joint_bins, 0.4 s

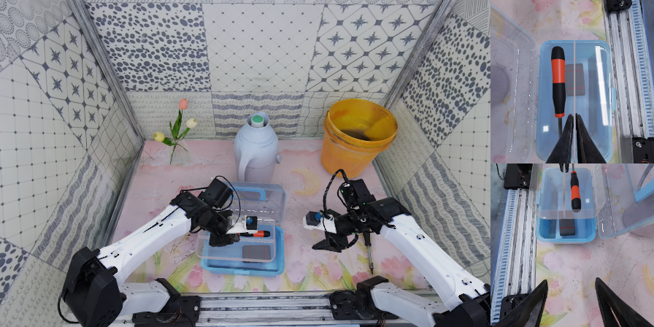R joints 15 60 49 -62 -34 -65, 169 -154 157, 4 61 -79, 100 -5 1, 60. L joints -39 71 55 -54 21 52, 171 92 143, -1 -49 -87, -100 7 -2, 2. Camera -133 69 885, 63 -1 -77, -1 -100 0

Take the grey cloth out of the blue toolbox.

162 131 125 159 154 177 176 170 115 122 99 139 178 0
